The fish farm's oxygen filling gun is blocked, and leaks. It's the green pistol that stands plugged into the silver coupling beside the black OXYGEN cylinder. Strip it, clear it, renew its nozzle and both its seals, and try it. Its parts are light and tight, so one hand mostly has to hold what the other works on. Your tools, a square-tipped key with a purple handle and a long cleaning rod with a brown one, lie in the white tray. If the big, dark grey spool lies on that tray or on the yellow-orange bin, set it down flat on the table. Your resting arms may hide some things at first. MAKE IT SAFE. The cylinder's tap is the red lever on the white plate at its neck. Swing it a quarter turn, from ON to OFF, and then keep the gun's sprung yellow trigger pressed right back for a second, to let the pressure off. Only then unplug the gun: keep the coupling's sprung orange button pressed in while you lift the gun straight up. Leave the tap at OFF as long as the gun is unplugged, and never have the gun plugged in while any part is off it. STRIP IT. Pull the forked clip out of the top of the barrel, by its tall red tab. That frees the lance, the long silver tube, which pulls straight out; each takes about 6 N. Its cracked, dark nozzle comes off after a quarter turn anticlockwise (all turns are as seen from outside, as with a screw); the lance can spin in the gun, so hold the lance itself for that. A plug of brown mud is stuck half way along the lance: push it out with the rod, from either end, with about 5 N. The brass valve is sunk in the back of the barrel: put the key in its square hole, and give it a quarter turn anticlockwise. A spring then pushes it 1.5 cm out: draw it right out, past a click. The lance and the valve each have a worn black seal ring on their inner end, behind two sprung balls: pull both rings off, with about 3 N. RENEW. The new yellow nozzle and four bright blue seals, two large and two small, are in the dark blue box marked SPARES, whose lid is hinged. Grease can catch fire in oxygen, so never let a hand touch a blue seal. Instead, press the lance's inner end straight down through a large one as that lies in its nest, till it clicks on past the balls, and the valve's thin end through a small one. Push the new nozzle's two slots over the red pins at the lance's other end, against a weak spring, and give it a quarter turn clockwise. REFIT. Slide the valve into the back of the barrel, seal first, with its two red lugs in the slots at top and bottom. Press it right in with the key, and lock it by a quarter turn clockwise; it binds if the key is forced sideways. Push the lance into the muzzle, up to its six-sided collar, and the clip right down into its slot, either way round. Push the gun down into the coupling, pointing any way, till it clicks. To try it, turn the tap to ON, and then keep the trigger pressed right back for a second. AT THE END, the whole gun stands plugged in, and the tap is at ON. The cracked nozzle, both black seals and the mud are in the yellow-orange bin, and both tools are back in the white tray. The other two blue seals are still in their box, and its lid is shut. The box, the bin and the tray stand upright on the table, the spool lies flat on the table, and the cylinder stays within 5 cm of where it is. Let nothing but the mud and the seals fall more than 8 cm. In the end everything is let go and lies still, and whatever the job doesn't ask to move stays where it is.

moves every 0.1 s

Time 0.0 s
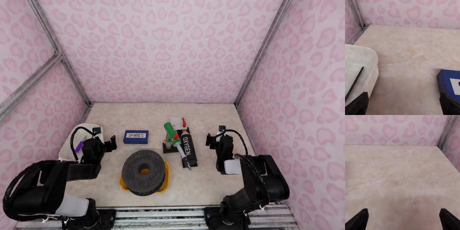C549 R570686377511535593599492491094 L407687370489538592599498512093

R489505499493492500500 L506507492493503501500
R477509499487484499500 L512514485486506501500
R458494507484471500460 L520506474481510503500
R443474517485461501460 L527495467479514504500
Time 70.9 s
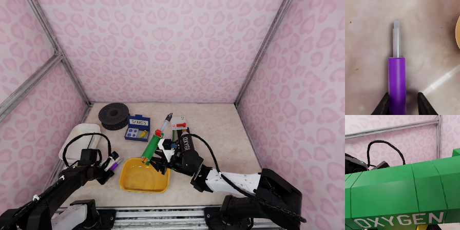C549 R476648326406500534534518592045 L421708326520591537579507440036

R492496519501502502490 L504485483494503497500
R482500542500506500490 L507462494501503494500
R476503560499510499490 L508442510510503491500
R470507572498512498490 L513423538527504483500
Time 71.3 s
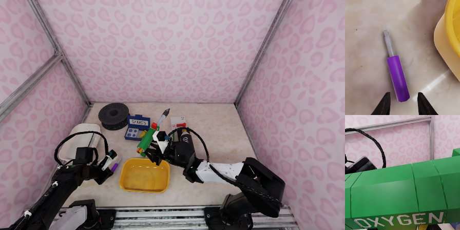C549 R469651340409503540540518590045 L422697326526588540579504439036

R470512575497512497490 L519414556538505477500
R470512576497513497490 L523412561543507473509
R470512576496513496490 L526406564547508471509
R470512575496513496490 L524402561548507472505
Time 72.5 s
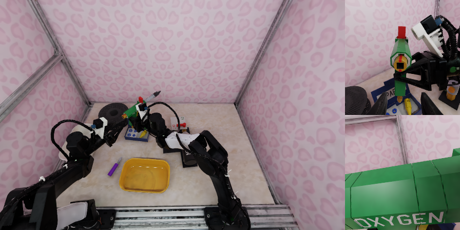C549 R447656385419506559559519579045 L437650365562498578578507438044

R500497501 L504470511515500494500
R500497501 L500473506512498497500
R499497500 L498475505511497499500
R500497500 L498476505510497499500
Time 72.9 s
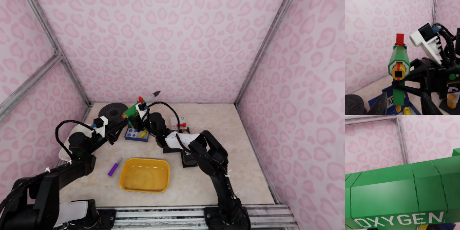C549 R447656385419507559559519579045 L439648366564493577577508437044

R500498500 L497478505509497499500
R501498500 L497479505508497499500
R500497500 L496480505508497499500
R500496500 L497482505507497500500
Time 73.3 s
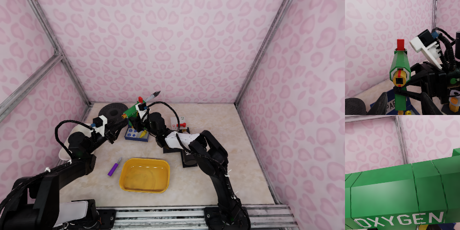C549 R447657385419508559559519578045 L438645367563490577578510438044

R500495500 L498487503505498500500
R501496500 L499493502503499500500
R500497499 L499498501
R501497499
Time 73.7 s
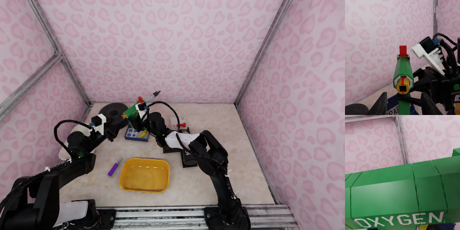C549 R447656385419508559559519578045 L438642367562487578579512440044

R501497499
R501497500
R501497499
R500497499 L502500507500498499500
R500497499 L505499514500497498500
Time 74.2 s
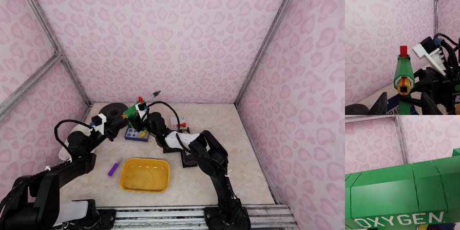C549 R447656385419508559559519578045 L438642369561486578579512440044

R501497500 L510501519499497498500
R501497500 L512502520
R501497500 L509503513499499499500
R500497499 L505503506500501500500
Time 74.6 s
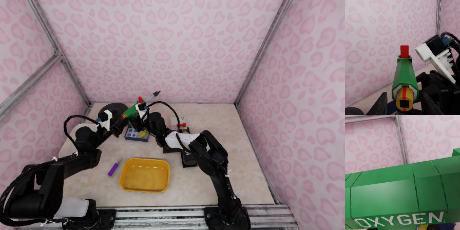C549 R447656385419508559559519578045 L442644374561487578580509440044

R500497499 L502501501
R500498499
R501498500 L501499499
R501498500 L501499499
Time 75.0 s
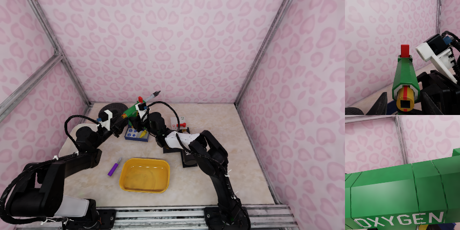C549 R447656385419508559559519578045 L442644374561487578580510440044

R501497500 L501499499500501501460
R500498499 L501500499500501501460
R500498499 L501500499500500501478
L500501499500500500482
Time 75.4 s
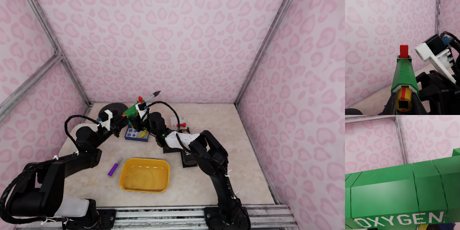C549 R447656385419508559559519578045 L443644374561487578579510439020

L500501499500500500482
L500501499500500500482
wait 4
R503499503500502501490 L499500498
R506499506500504501490 L498500496
R508500508500505501490 L497500493
R509500510500506501490 L496501490500502501490
R508501508500504501490 L494502486
R507503507499503500490 L492505484498502500490
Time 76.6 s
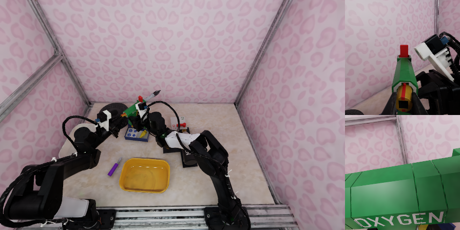C549 R447655385419506559559519578045 L441642372561486578579511440020

R503505503499502500490 L490506481497502500490
R498505497499499499490 L491506480497503500490
R496505495 L490507479496503500490
R496506496 L490508479496503499490
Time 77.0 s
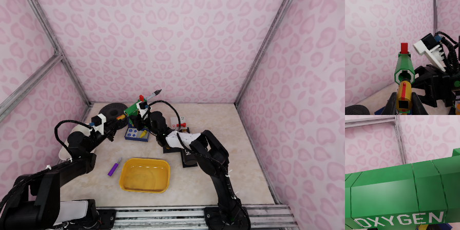C549 R448654386420506560559519578045 L437642367562486577579512440020

R496507496 L489508479496502499490
R495509495 L489507480496502499490
R495509495 L490505485497501499490
R495509495 L492504491497500499490
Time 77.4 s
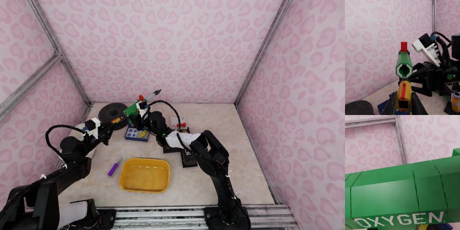C549 R448654386420505559559519578045 L434642362562485577579513440020

R495509496 L496507495496500499490
R496509496 L498508497496500499490
R497509497 L499508497496500498490
R498509499 L499509498496500498490
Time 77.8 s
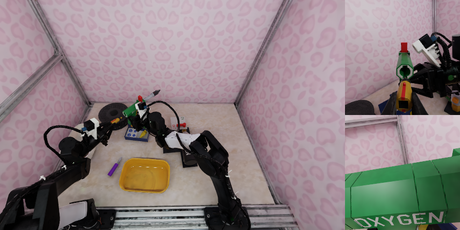C549 R447654384419505558558519579045 L433642362562485577579513440020

R500509500 L499508498496500499490
R501508501 L499507498496500499490
R501508501 L499506498497500499490
R501507501 L500504499
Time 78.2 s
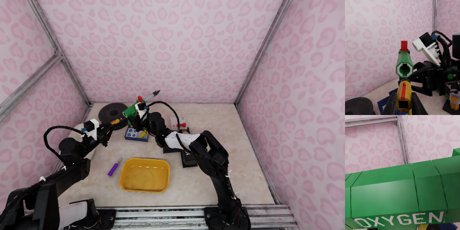C549 R447654384419506559558519579045 L433643361561487578579511440020

R500506501 L500503500
R500506501
R500505501
R500505501
R500505501
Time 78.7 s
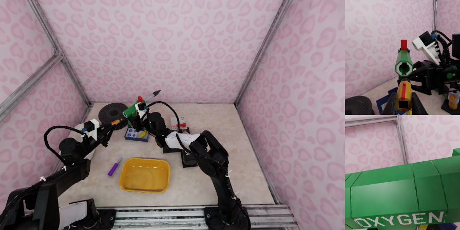C549 R447655384419506559559519579045 L433643361562487578579510439020

R500505501
R500504501
R500503501
R500503501
R500503501
R500503501
R500502501
R500502501
R500502501
R499502500
R499502500
R499502500
R500502501
R513513503491503496490 L497500495500501500490
R526523505482506492490 L495499490500502500490
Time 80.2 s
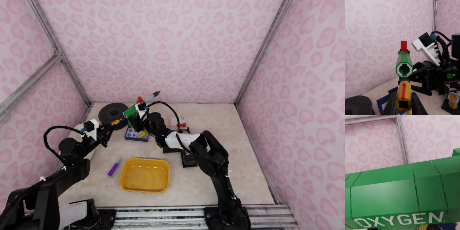C549 R447657384420510559559521578045 L432644361561487578579510439020

R550523502471510487490 L495499491500501500490
R574510500465514485490 L499498494500500500490
R589485495465517487490 L502498496
R593469490466518489490 L502500498
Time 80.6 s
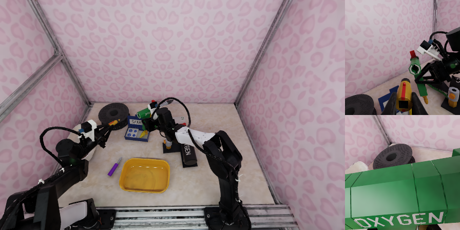C549 R469664387433543560574534558045 L431643360561487578579510440020

R592476484466517489490 L502500498
R589491479464516488490 L502500498
R587507476462515487490 L501500498
R586516472461515486490 L501499498
